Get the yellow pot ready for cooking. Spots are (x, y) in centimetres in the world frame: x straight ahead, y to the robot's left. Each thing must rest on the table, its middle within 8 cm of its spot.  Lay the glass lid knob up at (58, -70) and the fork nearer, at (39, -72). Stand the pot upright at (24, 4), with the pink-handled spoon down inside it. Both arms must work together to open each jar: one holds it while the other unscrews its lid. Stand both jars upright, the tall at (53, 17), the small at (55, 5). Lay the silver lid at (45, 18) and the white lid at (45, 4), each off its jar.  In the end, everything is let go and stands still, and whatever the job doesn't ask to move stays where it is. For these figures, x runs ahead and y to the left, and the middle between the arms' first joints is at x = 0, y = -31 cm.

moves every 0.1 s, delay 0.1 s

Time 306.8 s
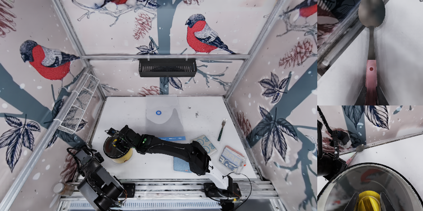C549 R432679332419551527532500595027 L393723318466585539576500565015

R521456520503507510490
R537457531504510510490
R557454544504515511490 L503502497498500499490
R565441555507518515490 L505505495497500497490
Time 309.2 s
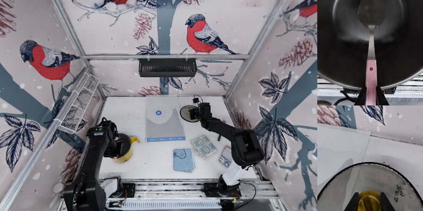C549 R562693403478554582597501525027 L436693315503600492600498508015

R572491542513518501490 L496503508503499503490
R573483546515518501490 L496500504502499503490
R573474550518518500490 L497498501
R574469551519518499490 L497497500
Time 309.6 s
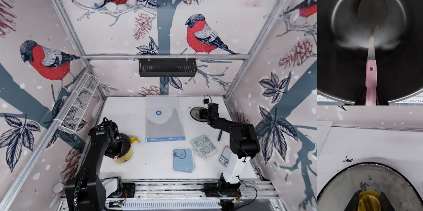C549 R586705412494558581600501507027 L436696317502600494600498509015

R563474545519516499490 L497497499
R554480539518514498490 L497497499
R535491528516510498490 L497497499
R519497521515506499490 L498497499
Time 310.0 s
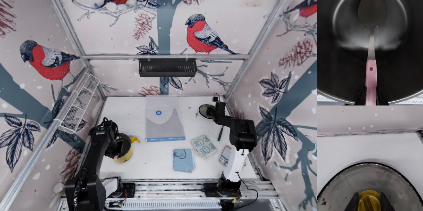C549 R605711422506555583600500493027 L436696317502600494600499509015

R509493516515504499490 L499497499
R506496512512504499490 L499497499
R506499507509504499490 L499497499
R505501504506503500490 L499497499
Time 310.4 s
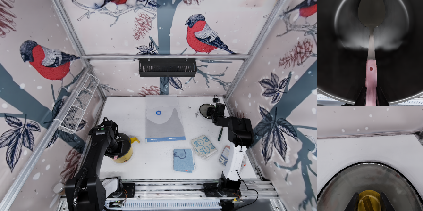C549 R608714425508548587600500491027 L435696317500600494600500509015

R505500501504503500490 L500497499
R505500500503503499490 L500498500
R505500499503503499490
R505500499503503499490 L501499502
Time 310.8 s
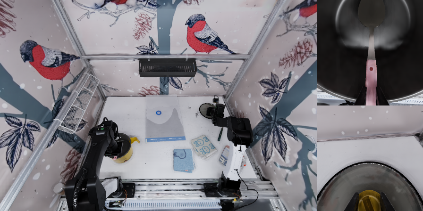C549 R608714426508546588600501491027 L435696317500600493600501509015

R505500499503503500490 L501499502
R505500499502503500490 L501499502
R505500499502503500490
R504501499501503499490
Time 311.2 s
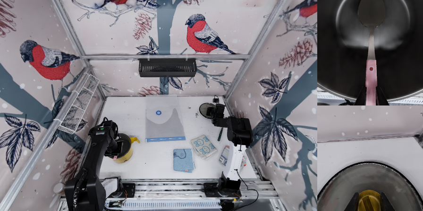C549 R608714426508545589600500491027 L435695317500600494600501509015

R504501499
R503502499
R503502499
R501502499
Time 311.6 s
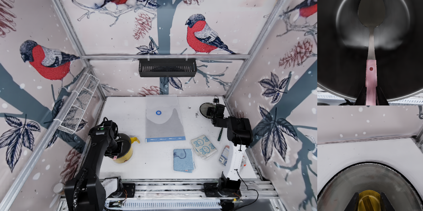C549 R609714426510544589599500489027 L435695317500600494600501509015

R500502499
hold
R500502499
R500502499
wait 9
R499501499499500500536 L500500500500500500531
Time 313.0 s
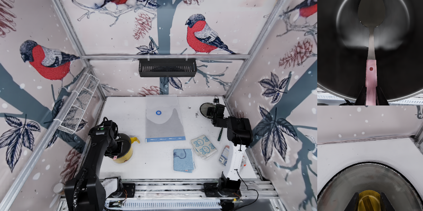C549 R609714426511544589599500488027 L435695317500600494600501509015

R499501499499500500536 L500500500500500500531
R500500499500500500530 L500500500500500500525
R499496502
R499493503
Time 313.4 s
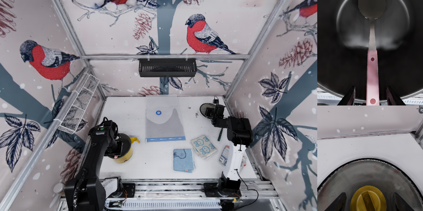C549 R609716425511546588599499488062 L435695317500600494600501509045

R499493503
R499493503
R499494503 L500500498499500499500
R499495502502499501500 L500500496498500499500
R498490498500499501500 L501493493497500499500
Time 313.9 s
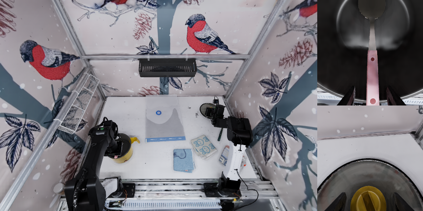C549 R609716425511546588599499488062 L435695317500600494600501509045

R497486494 L502485491496500499500
R494467487500498501500 L500468496498500500500
R490447481502496502500 L499456500500500501500
R475431473506489502500 L490455502507495504500
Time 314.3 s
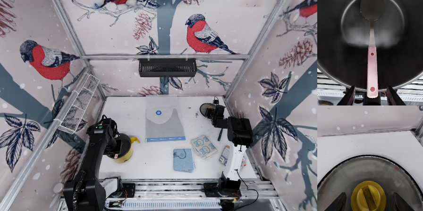C549 R609715423511548587599499488062 L435688319499600497600501509045

R460428467509482503500 L481462500512490506500
R442446457507474503500 L468480491520481509500
R429462452505468503500 L458490486528474512500
R422470449505464503500 L453500483532470514500
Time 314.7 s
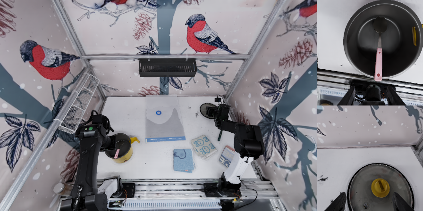C549 R599696412497541591600502502062 L429676319493599516598503521045

R421468448507463503500 L451505486533469514500
R422464448510463503500 L450509484530466514500
R421461448511462503500 L450509480528464514500
R421464447513461504500 L454508474522464512500
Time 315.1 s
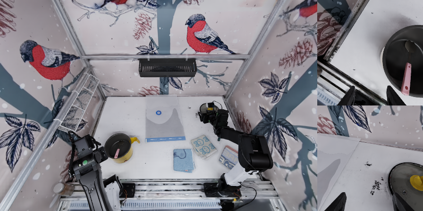C549 R577690396466537586593505535062 L415677308467586539581504559045

R421468446513460505500 L459505469519464510500
R421476444513459507500 L461501469514471510500
R421481444513459508500 L463501470511478511500
R422488443514458510500 L461500472509488515500
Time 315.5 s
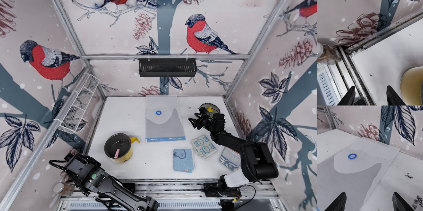C549 R553685380434527570574505568062 L403680294441575531545498589045

R423493443514458511500 L458498474507496520500
R427505445511458511500 L455501472504503524500
R430512446508459512500 L452502471502508526500
R438511451507463512500 L457506475501511524500
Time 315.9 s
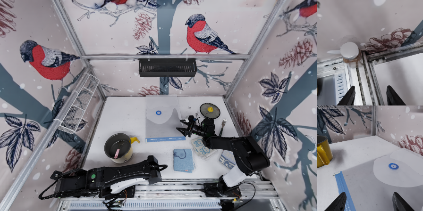C549 R529688364409515539540503592062 L392683279427565521524496597045

R444508455506466511500 L462506480501512522500
R455499465506472510500 L471500490500511519500
R462494473506477510500 L478496495499509516500
R474493481504484508500 L486493499499507512500
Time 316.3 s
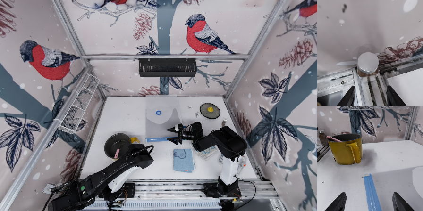C549 R513696353401508511511505599062 L383688272421556524526495596045

R482495485502488505500 L491495500499505509500
R491494491501492503500 L495498501500504506500
R495493495501495502500 L497501502500504504500
R497495497500496502500 L498503502501503503500
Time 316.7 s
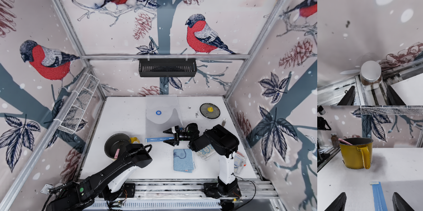C549 R506696348400502498498501600062 L380686271417549526530500595045

R497497497499497501500 L498504502501503502500
R497498497499497500500 L499503502
R497497497499497500500
R498498498
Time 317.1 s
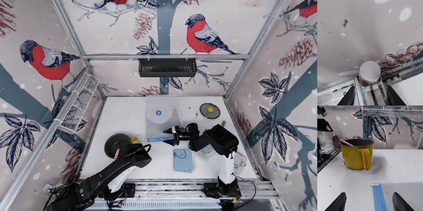C549 R506695348400501497497500600062 L380686271417548529532499595045

R499499498
hold
hold
hold
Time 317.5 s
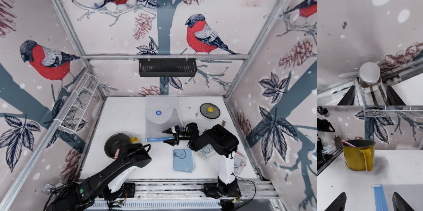C549 R505695347400501495495501600062 L380686272417547529533500594045

hold
hold
hold
hold
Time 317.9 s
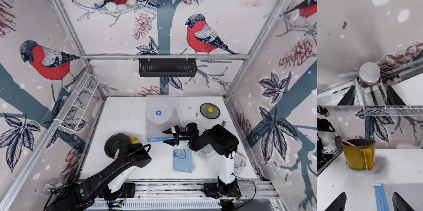C549 R505695347400501495495502600062 L380686272417547529533500594045

L492501497498499502525
R500498500 L484501495495498504525
L476510499496498503514
L471517504499498502500
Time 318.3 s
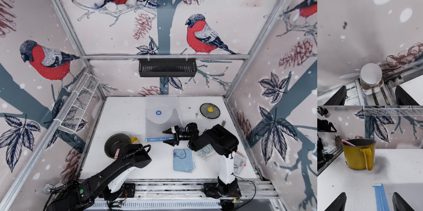C549 R505695347400501495495502600062 L378687272416546529534502594070

L473519504500497500500
L475515500500495501500
L479505497499495502500
L483502497499495503500
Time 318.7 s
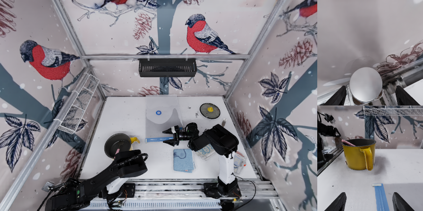C549 R505695347400501495495502600062 L372697275420550532536497593070

L488498496499496503500
L492497496499496502500
L494497496499497502500
L495497497499497501500
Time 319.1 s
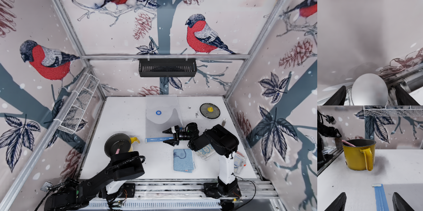C549 R505695347400501495495502600062 L369697275418549531534498594070

L496498498
L497499498
L497499498
L498499498
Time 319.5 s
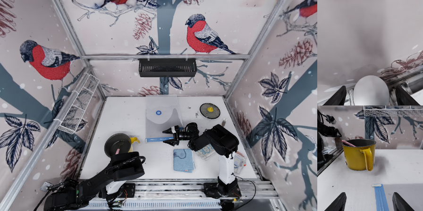C549 R505695347400501495495502600062 L369697275417548529533499594070

hold
hold
hold
hold
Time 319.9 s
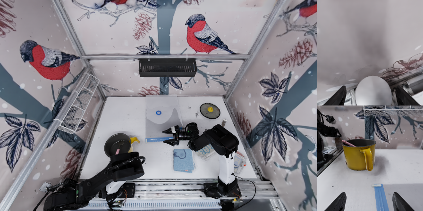C549 R505695347400501495495502600062 L368697274417549528532499595070

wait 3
L500499501500501501460
L500499501500501501460
L500499501500501501460
L500499500500501500460
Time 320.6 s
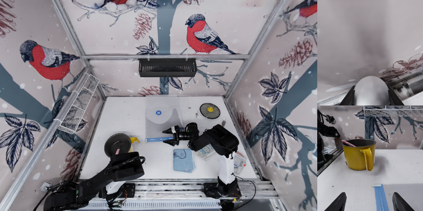C549 R505695347400501495495502600062 L368697274417548528532499595042

L500499500500501500460
L500499501500500500460
hold
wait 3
R500500500500500500529 L510499505503502496490
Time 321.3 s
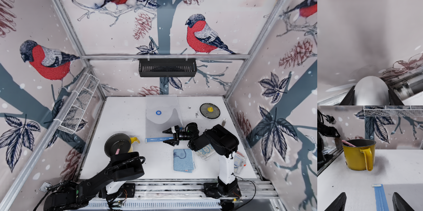C549 R505695347400501495495502600062 L368697274417548528532499595042

R500500500500500500529 L520498509506503492490
R500500500500500500516 L532482518507509493490
L539466525507514495490
L544451539505527499490
